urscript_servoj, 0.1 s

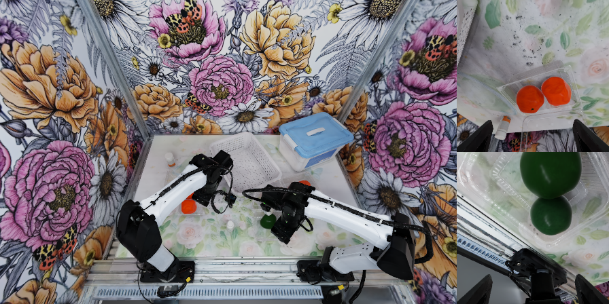R joints 54 81 66 -84 0 7, 113 -150 143, -8 -12 -99, 72 -69 3, 83. L joints -36 91 80 -75 -14 79, 260 161 171, 20 15 -97, -89 43 -12, 83. Camera -120 74 891, 64 0 -77, 0 -100 0
servoj([0.9485, 1.4084, 1.1459, -1.4590, -0.0004, 0.1279]) # right
rq_move(31) # right
servoj([-0.6275, 1.5907, 1.4048, -1.3125, -0.2361, 1.3773]) # left
rq_move(29) # left

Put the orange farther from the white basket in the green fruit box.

servoj([1.0087, 1.3944, 1.1847, -1.3620, 0.1085, 0.1061]) # right
rq_move(33) # right
servoj([-0.5061, 1.6611, 1.4346, -1.4095, -0.1753, 1.6185]) # left
rq_move(28) # left
